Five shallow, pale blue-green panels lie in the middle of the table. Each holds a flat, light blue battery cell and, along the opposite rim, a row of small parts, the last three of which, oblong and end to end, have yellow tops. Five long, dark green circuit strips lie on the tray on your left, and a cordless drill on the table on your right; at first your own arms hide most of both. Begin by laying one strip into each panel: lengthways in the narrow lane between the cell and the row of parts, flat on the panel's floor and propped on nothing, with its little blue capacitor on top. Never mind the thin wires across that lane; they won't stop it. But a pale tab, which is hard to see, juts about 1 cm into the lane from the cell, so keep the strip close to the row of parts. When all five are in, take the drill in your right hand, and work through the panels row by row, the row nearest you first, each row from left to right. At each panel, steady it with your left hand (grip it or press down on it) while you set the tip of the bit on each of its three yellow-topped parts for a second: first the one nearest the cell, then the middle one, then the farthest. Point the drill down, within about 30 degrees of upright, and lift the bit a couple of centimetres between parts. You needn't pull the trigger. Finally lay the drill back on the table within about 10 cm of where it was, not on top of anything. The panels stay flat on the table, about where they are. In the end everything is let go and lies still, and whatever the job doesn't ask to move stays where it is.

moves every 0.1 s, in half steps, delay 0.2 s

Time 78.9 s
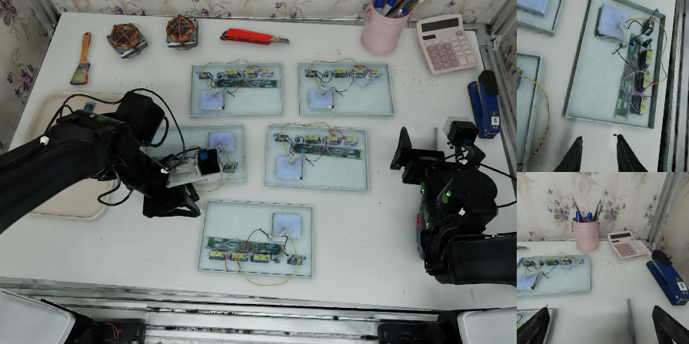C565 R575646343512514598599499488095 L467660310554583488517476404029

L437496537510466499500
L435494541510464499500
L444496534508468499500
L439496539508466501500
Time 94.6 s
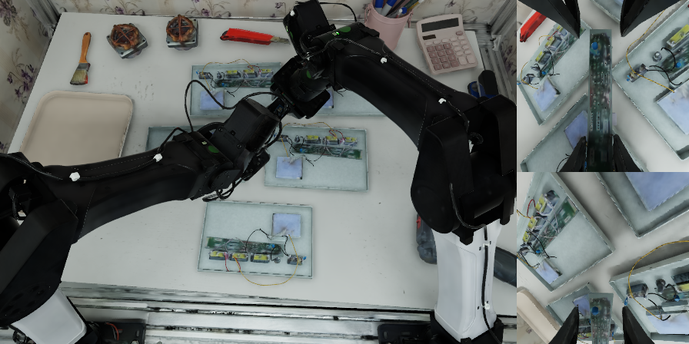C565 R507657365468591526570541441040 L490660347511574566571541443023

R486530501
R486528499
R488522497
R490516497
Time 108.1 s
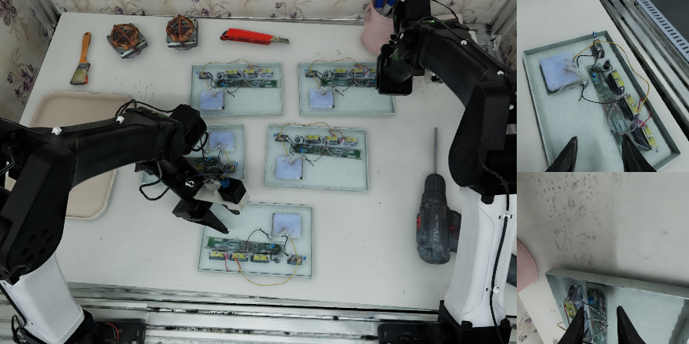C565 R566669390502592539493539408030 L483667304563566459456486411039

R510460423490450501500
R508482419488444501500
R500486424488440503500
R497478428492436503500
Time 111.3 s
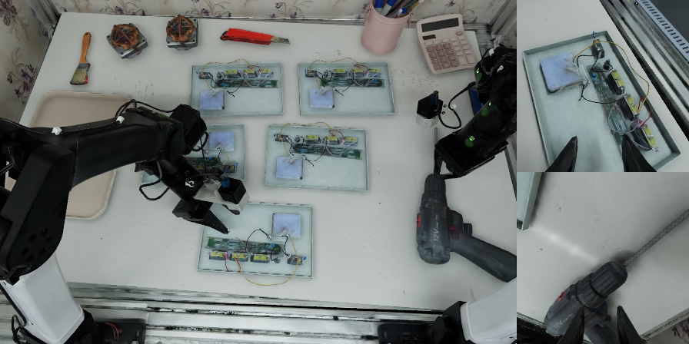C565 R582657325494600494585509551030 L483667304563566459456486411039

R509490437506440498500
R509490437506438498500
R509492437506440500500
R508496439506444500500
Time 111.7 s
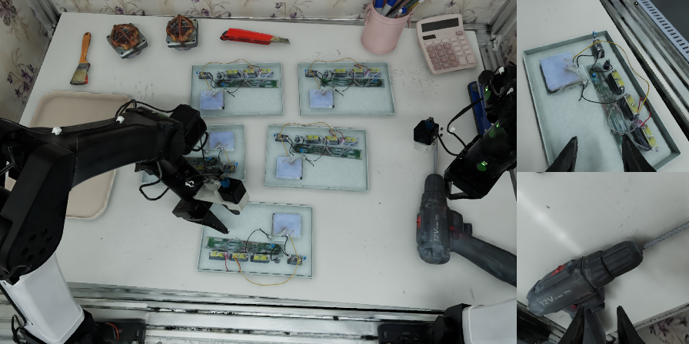C565 R585657316498600495568505574030 L483667304563566459456486411039

R502496450504456502500
R499498458504464502500
R497498464502474502500
R497500462500480504500
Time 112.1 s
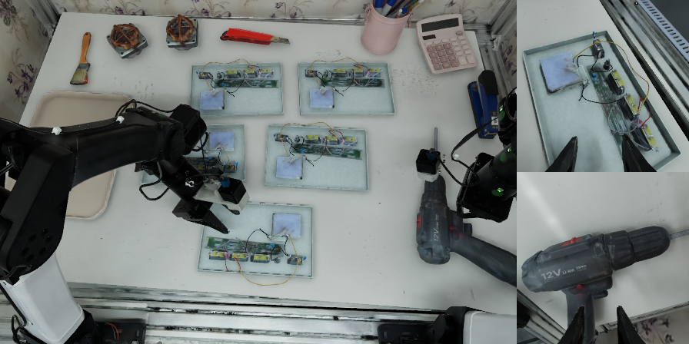C565 R587657308501600498548501588030 L483667304563566459456486411039

R496498466500484504500
R496498468500486504500
R494498468500488504500
R494498468500488504500
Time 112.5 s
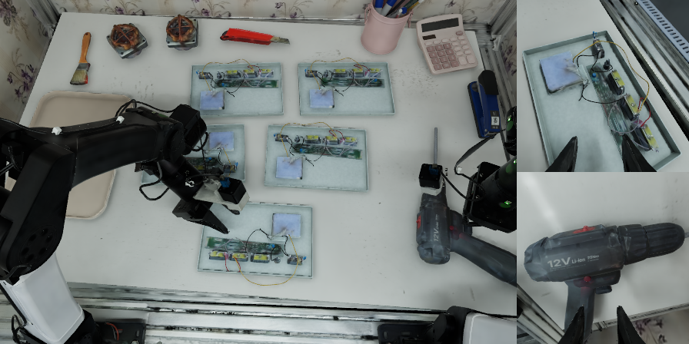C565 R589657305502600500539500592030 L483667304563566459456486411039

R492500471500490504500
R490500477498492504500
R489498481498496504500
R489498485498498506500
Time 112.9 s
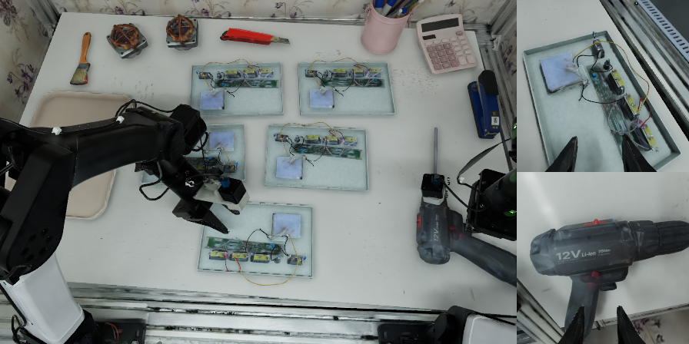C565 R589657302502600501534498594030 L483667304563566459456486411039

R489498485498500506500
R489498485498500506500
R489498485
R489498487498500506500
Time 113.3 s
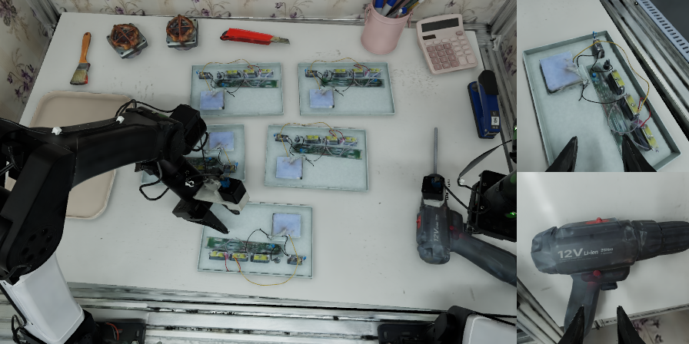C565 R590657302502600501532498595030 L483667304563566459456486411039

R489500489496500506500
R489500491496500504500
R493502492
R496502494
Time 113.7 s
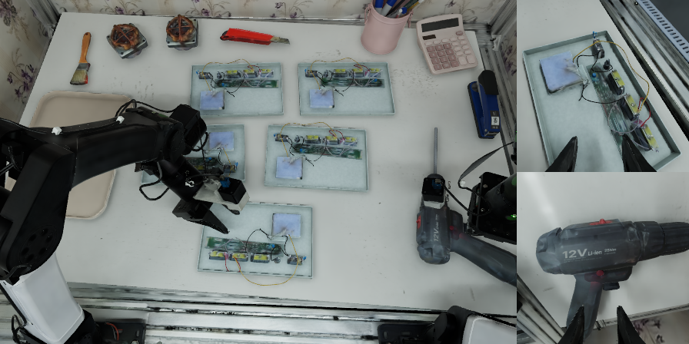C565 R589657301501600501532498595030 L483667304563566459456486411039

hold
hold
hold
hold
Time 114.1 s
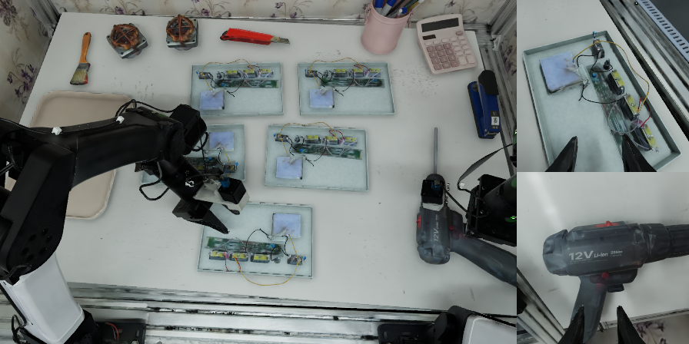C565 R588657300500600500532500595030 L483667304563566459456486411039

R504506502500498500540
R506512502500496500540
R506518502500494500540
R508520505502494500526
R509534509504494500517
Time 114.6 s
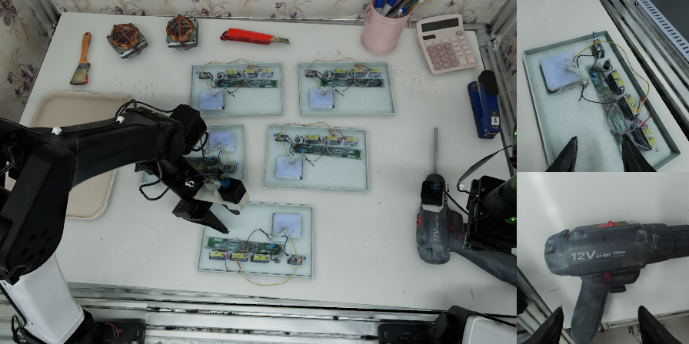C565 R588658299500600499532501595074 L483667304563566459456486411039

R507546514504496500500
R505554514
R505550518
R508542522506498498500
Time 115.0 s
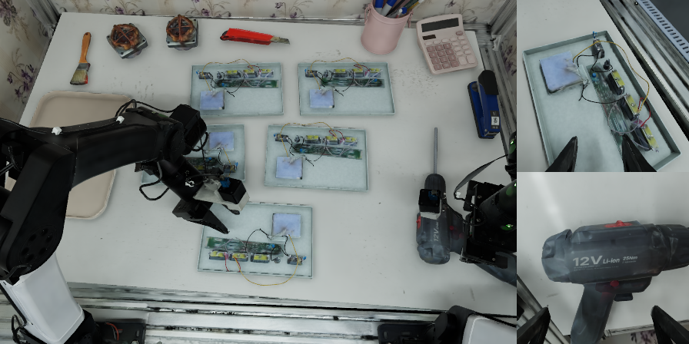C565 R588663298499600498531502595094 L483667304563566459456486411039

R508530522506498498500
R507526520506498498500
R505528512
R505526510
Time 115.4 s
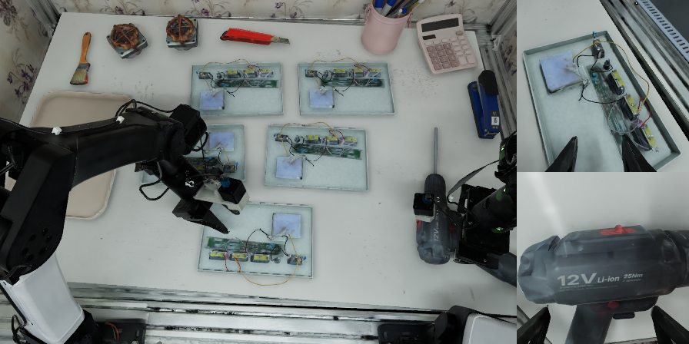C565 R589668299499600499530501595094 L483667304563566459456486411039

R503526508
R503526508
R503524508
R503520508
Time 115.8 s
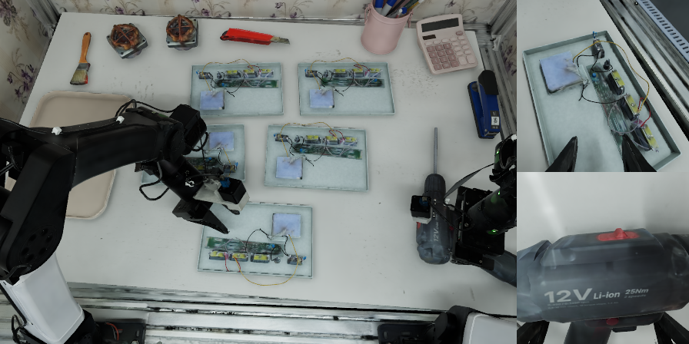C565 R589671299500600500530500595094 L483667304563566459456486411039

R501514508
R501510508
R499508508
R499508508
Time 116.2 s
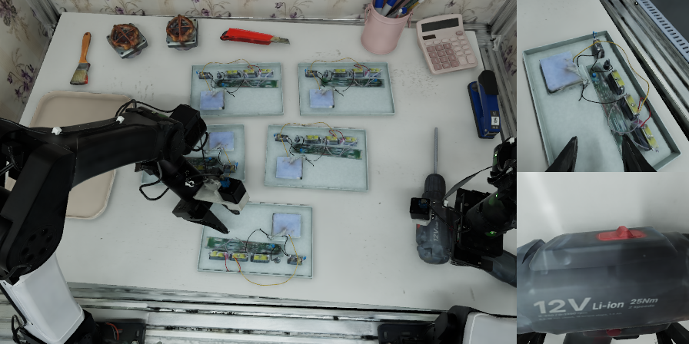C565 R589673299500600499530501595095 L483667304563566459456486411039

R499508508
R499508508
R498506506
R498502504
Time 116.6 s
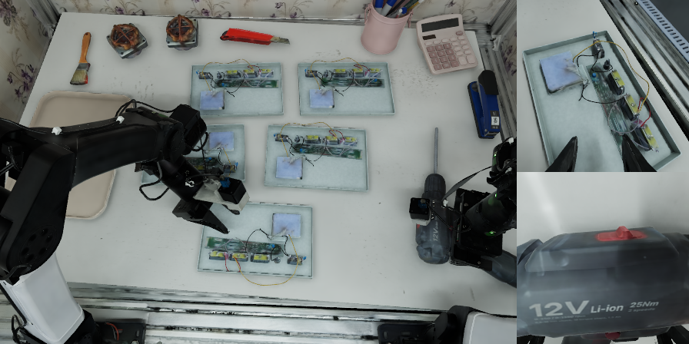C565 R590673299500600499530501596095 L483667304563566459456486411039

hold
hold
hold
R498500502500500500460
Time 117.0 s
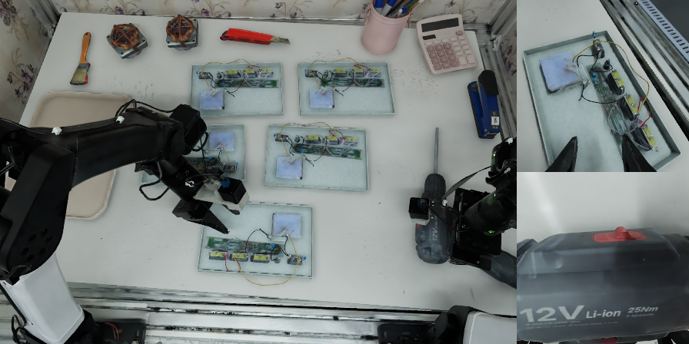C565 R590674300500600500529500596095 L483667304563566459456486411039

R498500502500500500460
R500500500500500500460
R500500500500500500460
R500500500500500500460
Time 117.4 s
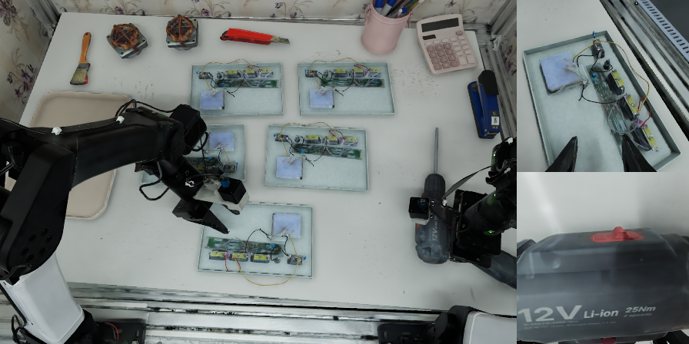C565 R590674300500600500530500596086 L483667304563566459456486411039

hold
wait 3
R500480500 L500508500500500500467
R500462500 L500516500500500500467
R496434504502504500490 L500516500500500500484
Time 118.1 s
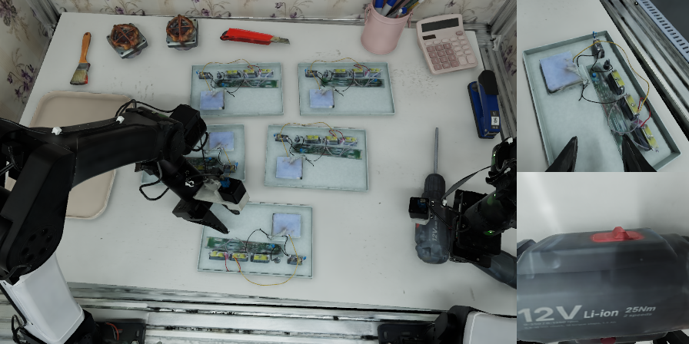C565 R590674300500600500530500596086 L483667304563566459456486411031

R497404512506506500490 L500512500
R502396522512508497490 L500510500
R493396539522518498490 L500508500
R481406545526528502490 L500508500
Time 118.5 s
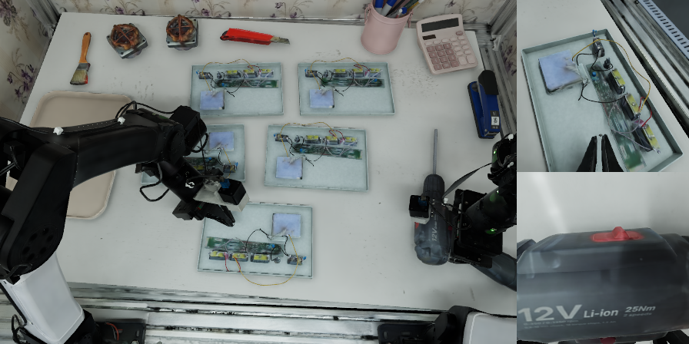C565 R588669299497600498531503595086 L483667304563566459456486411003

R468416550529538510490 L500508500
R462418559535542513490 L500508500
R461418567539546515490 L500506500
R459414573543546519490
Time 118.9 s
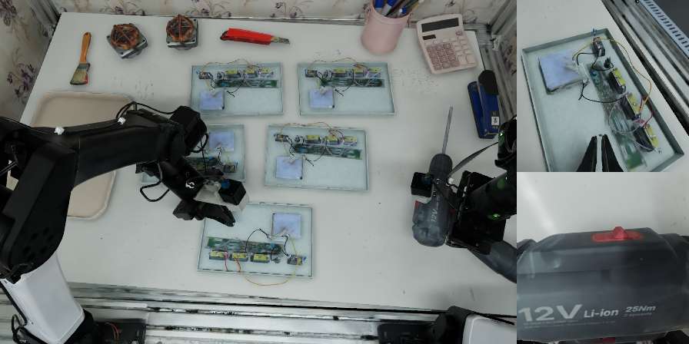C565 R584661304495600506542497591086 L483668304563566459456486411003

R456412581546546523490
R454410588548546525490
R449406592550544528490
R445402594552544532490
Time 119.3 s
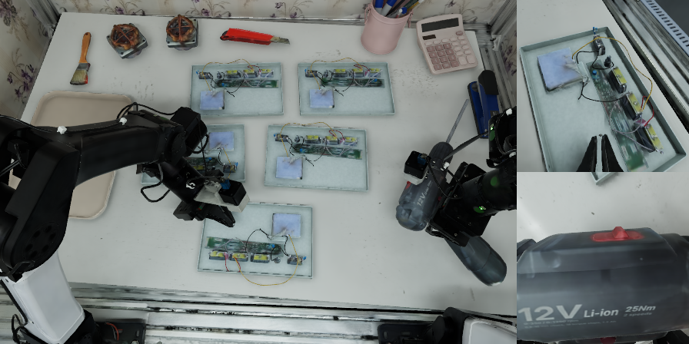C565 R576657308488598515560495580086 L483669304563566459456486411003

R441398595553542538490
R437398593551540542490
R430396587550536547490
R426396584550534550490
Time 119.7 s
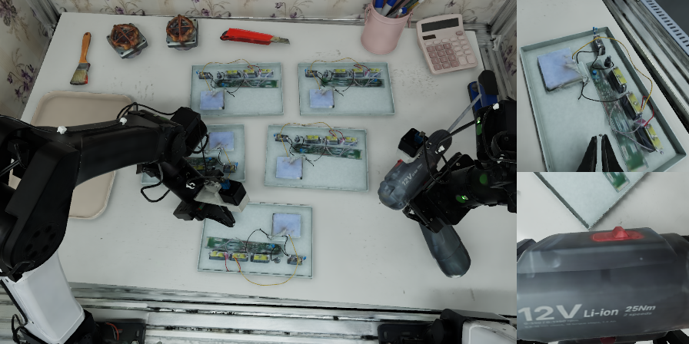C565 R567653314481595526576497565086 L483669304563566459456486411003

R421392578548530555490
R417388572548528557490
R413380569547524561490
R435384567546516547490
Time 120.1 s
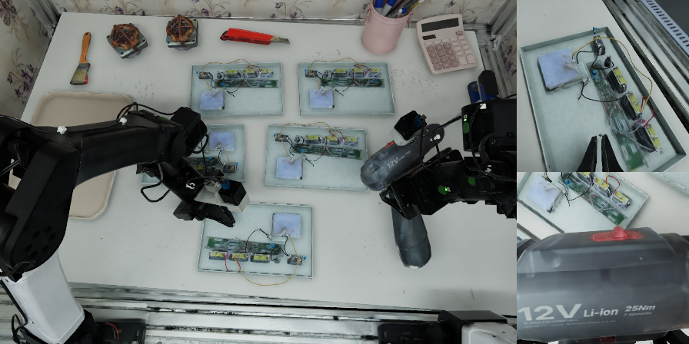C565 R557650317470588535585509551086 L483669304563566459456486411003

R433374567546514551490
R426368564546514555490
R436372561548508547490
R426362554548506553490
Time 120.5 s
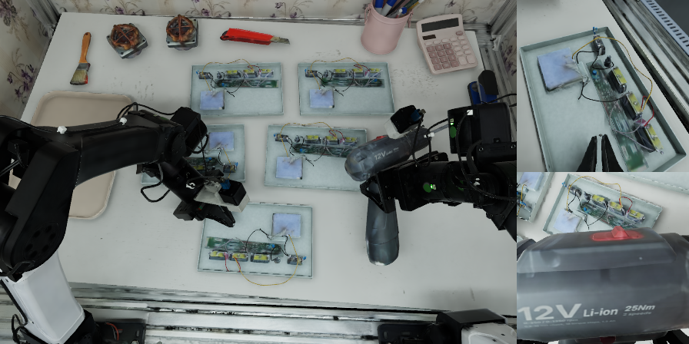C565 R548647318459583539588524540086 L483669304563566459456486411003

R446370554549504543490
R433360549548502549490
R445364548549500541490
R456368551551498534490
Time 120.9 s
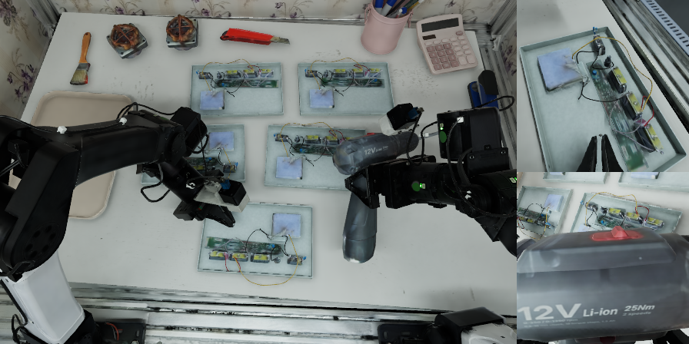C565 R541644318451577541586537534086 L483669304563566459456486411003

R443358546551498544490
R451364548551498538490
R455366547553496534490
R466368551554494528490
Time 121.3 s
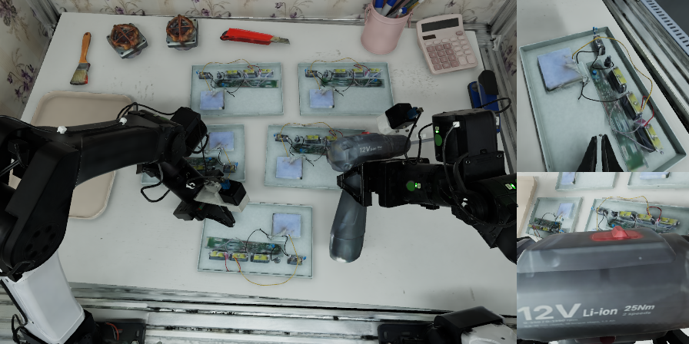C565 R537643317446573542584546529086 L483669304563566459456486411003

R451354542553494540490
R453356540553494538490
R455358539555492536490
R465362545556492530490
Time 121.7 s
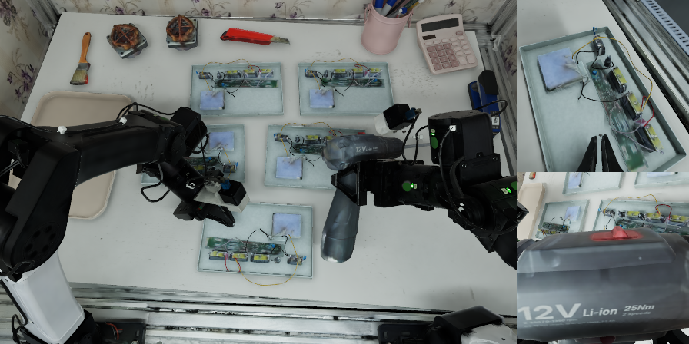C565 R534642317442570541581552527086 L483669304563566459456486411003

R448352536553492542490
R450354536553492540490
R454356535555492536490
R465358541556492530490
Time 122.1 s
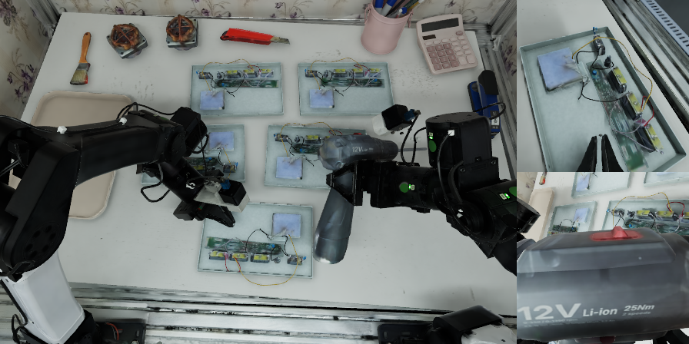C565 R531640316438567541578557525086 L483669304563566459456486411003

R473360546558494528490
R473364546558492526490
R473364546558492526490
R454354529553490538490
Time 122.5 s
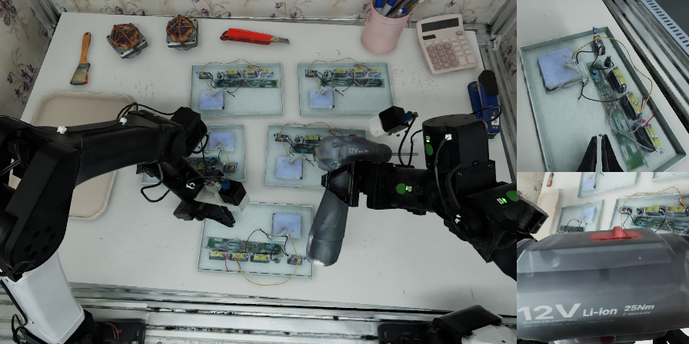C565 R529639315435565540576561524086 L483669304563566459456486411003

R437352515542490549490
R443374514535492544490
R440386500523488546490
R441394490516488549490
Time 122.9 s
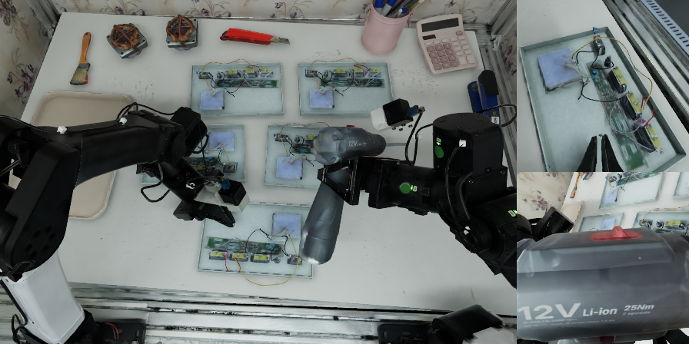C565 R525629314427553543567567531086 L483669304563566459456486411003

R454408497517492541490
R451406484515488543490
R450408474513486545490
R459418481515490537490
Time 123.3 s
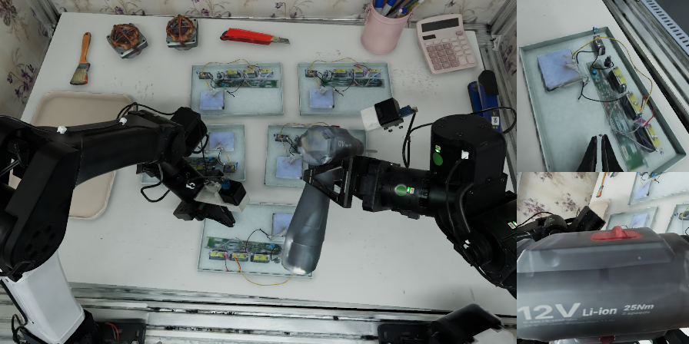C565 R517622309417542536553579530086 L483669304563566459456486411003

R460414471513486539490
R461408465509484543490
R468416476515488539490
R467414462513482539490
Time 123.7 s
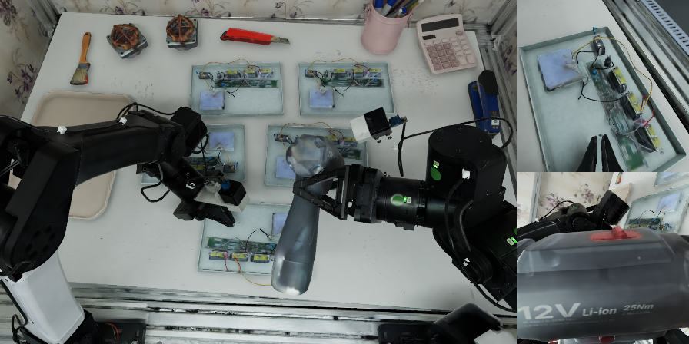C565 R512618301410534527540588526086 L483669304563566459456486411003

R469412454509480541490
R475418464513484537490
R477416454511480537490
R480416447509478537490
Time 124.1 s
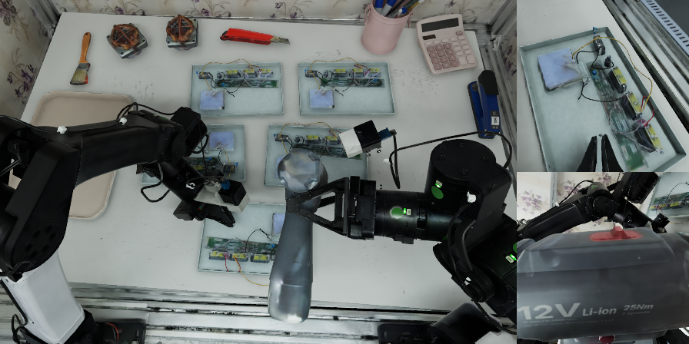C565 R508613292404524515527594520086 L483669304563566459456486411003

R483422459512484533490
R482426449510480533490
R482426445511478535490
R485434457512482531490
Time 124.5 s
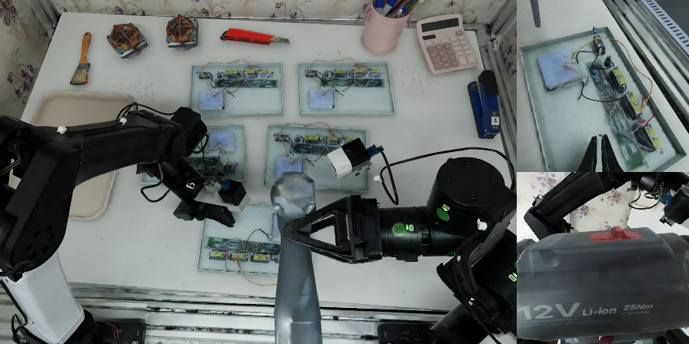C565 R505608282401515500515598515086 L483669304563566459456486411003

R481438453512480531490
R477440456512482531490
R473444458514484531490
R473460486512494523490
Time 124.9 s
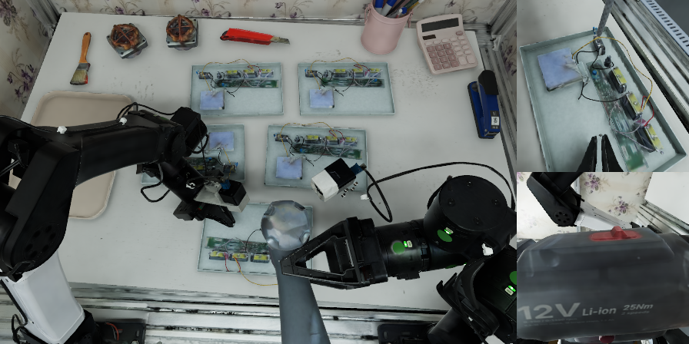C565 R503605271402508483507599509086 L483669304563566459456486411003

R475474518511506517490
R475484540511516513490
R475486546511518513490
R477484546513520513490
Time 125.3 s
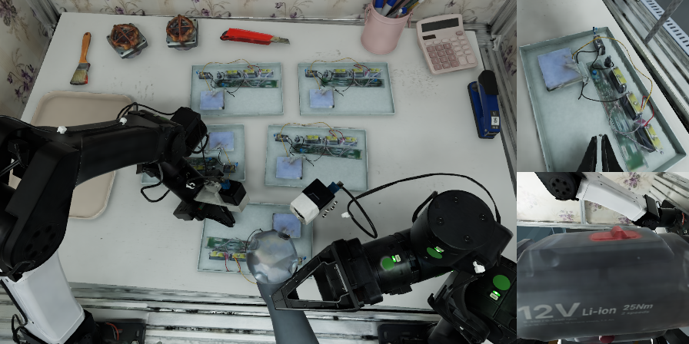C565 R500605263405506470504600506086 L483669304563566459456486411003

R479482544513520515490
R481480541515518515490
R479482542515518515490
R479484542515518513490
